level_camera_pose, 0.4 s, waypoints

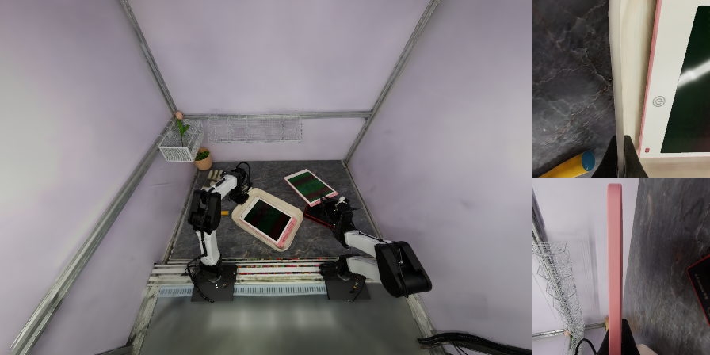R 306 735 456, -19 22 96, 8 97 -21, 5. L -151 820 461, 5 100 -1, 85 -5 -53, 3. Camera 879, 0 78 63, 100 0 0
R577684364481522596508597479005 L462705365505600499585495447003

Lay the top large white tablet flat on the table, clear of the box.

R585676375489515598505599486000 L462711361503599489584491446000
